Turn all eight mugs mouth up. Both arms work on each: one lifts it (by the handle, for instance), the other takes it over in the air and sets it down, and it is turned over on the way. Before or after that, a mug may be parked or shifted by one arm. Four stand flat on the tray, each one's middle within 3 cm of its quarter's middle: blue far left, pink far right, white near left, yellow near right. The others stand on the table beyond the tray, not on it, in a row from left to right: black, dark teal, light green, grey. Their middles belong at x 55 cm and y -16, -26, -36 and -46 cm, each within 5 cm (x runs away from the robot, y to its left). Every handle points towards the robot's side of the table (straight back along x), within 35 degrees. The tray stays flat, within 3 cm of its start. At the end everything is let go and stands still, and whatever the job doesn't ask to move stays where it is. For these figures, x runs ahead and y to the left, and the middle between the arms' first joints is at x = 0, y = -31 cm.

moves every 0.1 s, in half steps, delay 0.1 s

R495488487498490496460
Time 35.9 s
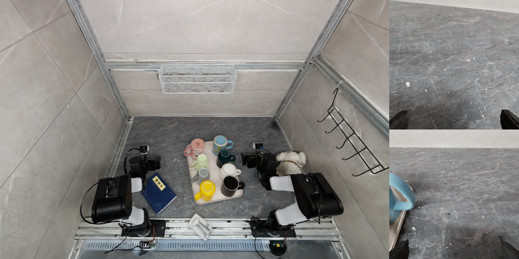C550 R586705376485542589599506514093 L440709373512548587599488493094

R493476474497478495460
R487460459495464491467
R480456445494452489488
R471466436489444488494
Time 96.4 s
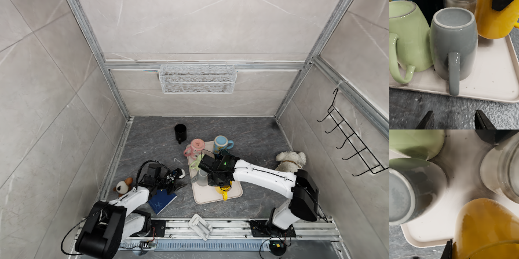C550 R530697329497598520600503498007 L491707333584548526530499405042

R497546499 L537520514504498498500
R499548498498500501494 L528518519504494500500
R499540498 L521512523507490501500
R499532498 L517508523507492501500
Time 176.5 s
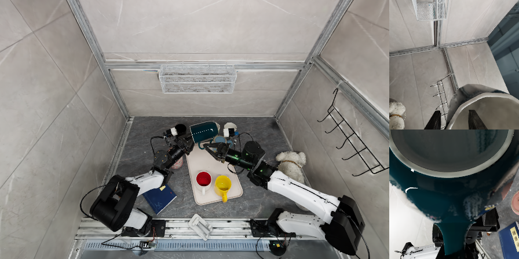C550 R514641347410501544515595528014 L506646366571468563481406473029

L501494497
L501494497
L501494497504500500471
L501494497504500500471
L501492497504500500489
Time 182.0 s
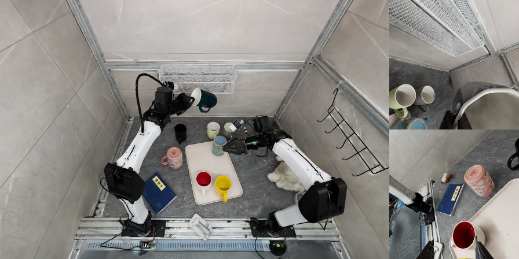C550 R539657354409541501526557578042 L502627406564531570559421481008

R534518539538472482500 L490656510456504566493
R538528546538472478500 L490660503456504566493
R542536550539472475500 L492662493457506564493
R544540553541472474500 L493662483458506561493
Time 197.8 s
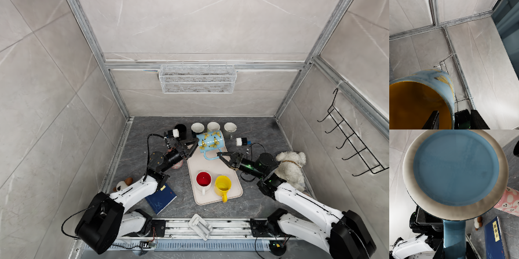C550 R530654344410498544515593533019 L509641354583474550490406468033

L514494513
L514496513
L509496509501496502496
L506498506
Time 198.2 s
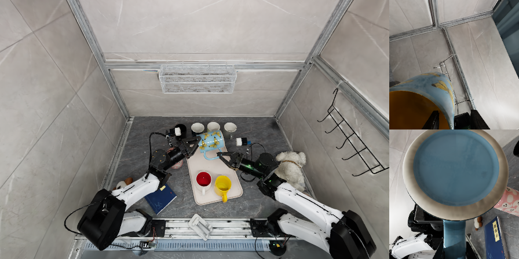C550 R530654344410498544515593533019 L511641356583474550490406468032

L502498504
L502496504
L501496502
L501496502
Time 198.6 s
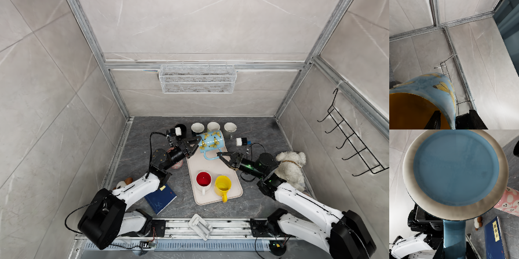C550 R530654344410498544515593533019 L511641356583475550490406468030

L501498502502498499470
L500496500502498499470
L500496500502498499489
L498494501504498500494
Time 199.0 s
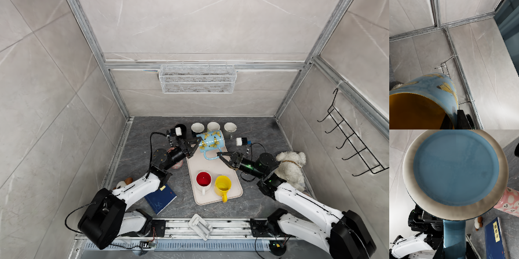C550 R530654344410498544514593533019 L511641356582475551490405469007

L498496501504498500494
L498494501504498500494
L498496501
L498496501
L498496501
L498496501
L498496501
L498496501
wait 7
R500504500496500500525
R500504500496500500525
R500504500497500499521
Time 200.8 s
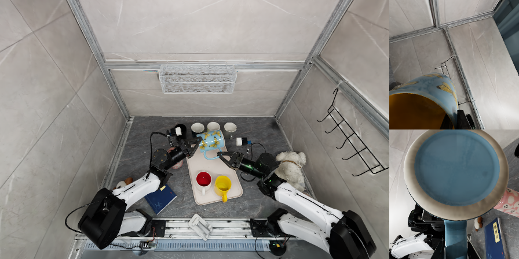C550 R530653344411497545514593534042 L512642357582476551494406466007

R498506501 L499490494497504495494
R499504498 L499488494496504493494
R499504498 L499488494496504493494
R523504488 L499490494496504493494
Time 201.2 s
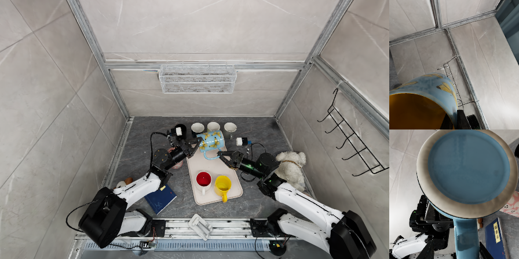C550 R531653344411497545514593533043 L512642357582476551494406466007

R546504476 L499490494497504495494
R567520473492500493500 L497504495497502506494
R577538475485500490500 L496520500496500518494
R551572493468502478492 L496530505495500532494
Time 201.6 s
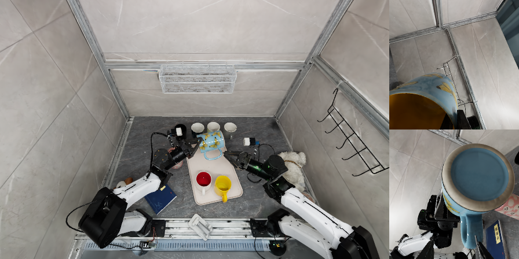C550 R541648341413493548514592538043 L512644357583479552495405470007

R522604507453502466492 L498532510495500541494
R505612513447502460495 L502530512494500548494
R505602518450504457500 L505530513493502551494
R510592515455506454500 L505536513492502554494
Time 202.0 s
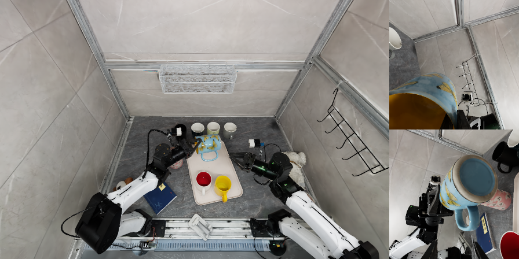C550 R544657343414514549527594521035 L511650360583500555516404476007

R514594513457508453500 L502542512491502555494
R517590507461508448500 L501546515489502556494
R518592500463506447500 L500552518487502557494
R519590492465502444500 L503558519484502559494
